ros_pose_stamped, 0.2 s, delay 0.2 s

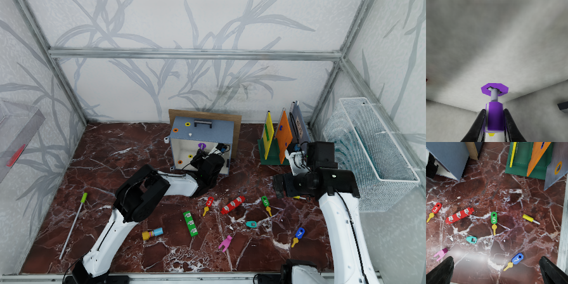R 248 -302 239, 51 10 -86, 18 -98 -1, 93. L 496 -16 79, 95 17 -26, -8 -70 -71, 19. Camera -151 -43 902, 65 -2 -76, -1 -100 2
right_pose: {position: {x: 0.2484, y: -0.3020, z: 0.2385}, orientation: {x: -0.960, y: -0.087, z: -0.266, w: 0.027}}
right_gripper: {position: 0.0929}
left_pose: {position: {x: 0.4962, y: -0.0165, z: 0.0790}, orientation: {x: -0.753, y: 0.256, z: -0.531, w: 0.293}}
left_gripper: {position: 0.0194}

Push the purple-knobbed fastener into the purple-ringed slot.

right_pose: {position: {x: 0.2483, y: -0.3020, z: 0.2385}, orientation: {x: -0.960, y: -0.088, z: -0.266, w: 0.028}}
right_gripper: {position: 0.0930}
left_pose: {position: {x: 0.5093, y: -0.0181, z: 0.0797}, orientation: {x: -0.752, y: 0.262, z: -0.530, w: 0.291}}
left_gripper: {position: 0.0000}
